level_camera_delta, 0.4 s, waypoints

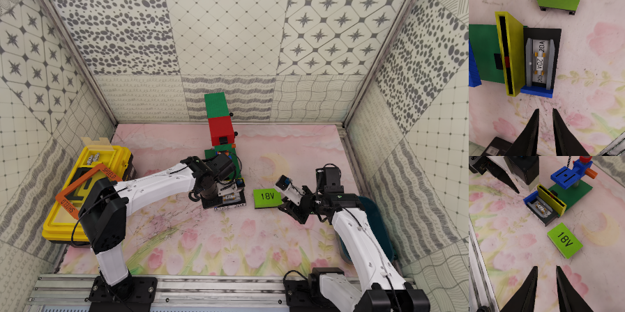R 158 729 351, -57 74 36, 54 0 84, 28. L -78 779 399, 6 98 21, 26 19 -95, 21. Camera 883, 0 80 60, 100 0 0

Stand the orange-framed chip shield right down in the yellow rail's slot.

R447494503485504515499 L443459514512473485495
